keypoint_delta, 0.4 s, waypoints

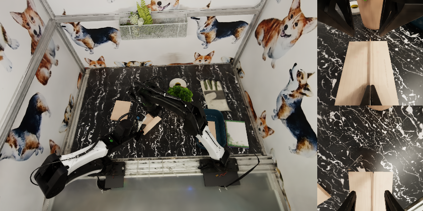R -50 846 465, 12 98 14, 73 1 -68, 42. L -106 879 397, 57 55 61, 73 0 -68, 2. Camera 983, -2 86 52, 100 3 0

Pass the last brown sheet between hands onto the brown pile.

R576498459466497507510500515 L443503546460477551461477537
